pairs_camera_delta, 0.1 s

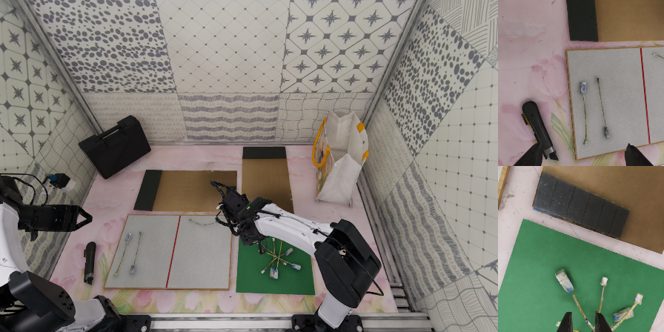R 33 217 859, 15 34 93, 91 -41 0, 18. L -480 150 739, 25 22 94, 97 -5 -24, 63. Camera 896, 0 -63 -77

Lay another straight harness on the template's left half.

R: position x=+22 y=+0 z=-9 rotation rx=+2.4 ry=+1.7 rz=+16.0 grip=+1 | L: position x=+0 y=+0 z=+0 rotation rx=+0.1 ry=+0.1 rz=+0.1 grip=-1
